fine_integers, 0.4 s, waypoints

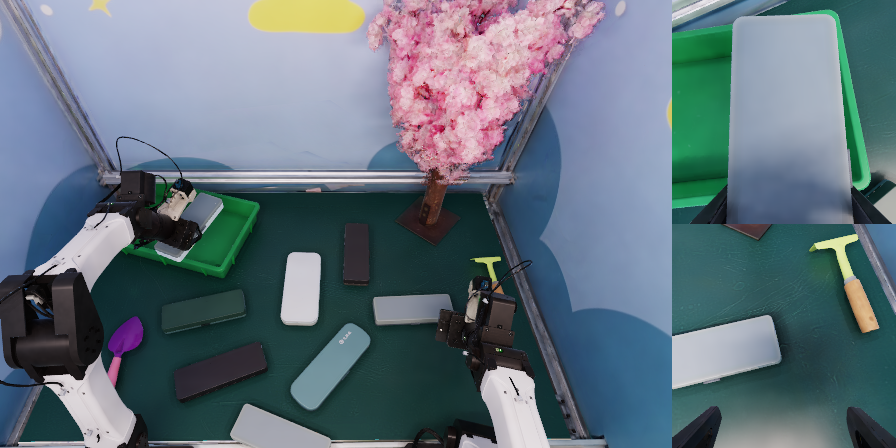R 253 -357 101, 65 -14 -75, -20 -98 0, 92. L 472 291 148, 54 -19 -82, -38 -92 -4, 68. Camera -132 -54 891, 65 -2 -76, -1 -100 2
25271,-35678,10053,28526,-2880,10879,9180,47231,29092,14816,28634,-5899,9131,6765

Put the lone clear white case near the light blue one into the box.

25260,-35673,10041,28539,-2866,10862,9180,53727,36635,12670,28835,-4428,8831,5634
